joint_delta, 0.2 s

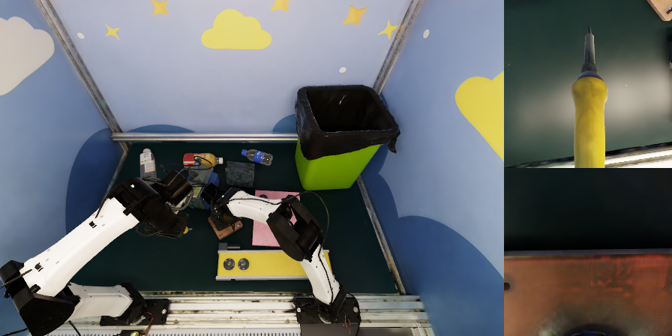R joints 51 123 90 -42 5 18, 306 39 25, 22 13 -97, 52 -85 1, 39. L joints -40 76 80 -86 -3 -29, 183 166 212, 14 -3 -99, -19 -98 0, 14. Camera -121 -53 879, 64 -2 -77, -1 -100 1

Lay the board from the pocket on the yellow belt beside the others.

R498496513483499498492 L500500500500500500486
